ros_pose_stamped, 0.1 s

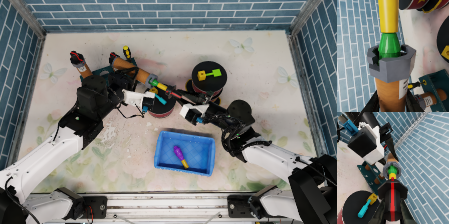R 316 -40 219, 51 86 2, 63 -39 67, 20. L 388 96 221, 81 -51 -30, -27 14 -95, 37. Camera 10 -12 845, 37 1 -93, 0 -100 -1
right_pose: {position: {x: 0.3156, y: -0.0404, z: 0.2189}, orientation: {x: -0.444, y: -0.541, z: -0.706, w: 0.107}}
right_gripper: {position: 0.0198}
left_pose: {position: {x: 0.3879, y: 0.0957, z: 0.2214}, orientation: {x: -0.398, y: 0.702, z: -0.519, w: 0.281}}
left_gripper: {position: 0.0367}

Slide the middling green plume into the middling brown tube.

right_pose: {position: {x: 0.3200, y: -0.0340, z: 0.2198}, orientation: {x: -0.443, y: -0.541, z: -0.707, w: 0.104}}
right_gripper: {position: 0.0082}
left_pose: {position: {x: 0.3846, y: 0.0912, z: 0.2232}, orientation: {x: -0.398, y: 0.700, z: -0.521, w: 0.282}}
left_gripper: {position: 0.0262}
